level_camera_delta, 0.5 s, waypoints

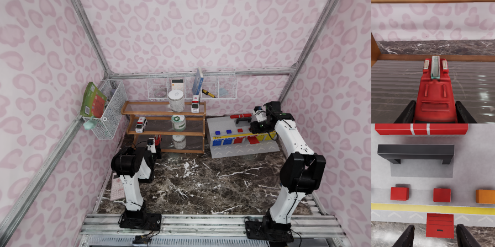R 370 712 577, -10 86 49, 99 4 13, 46. L -240 839 573, 4 22 97, 100 0 -4, 42. Camera 898, -4 74 67, 100 5 0

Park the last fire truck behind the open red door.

R462475405528447524543 L495455399494499500458
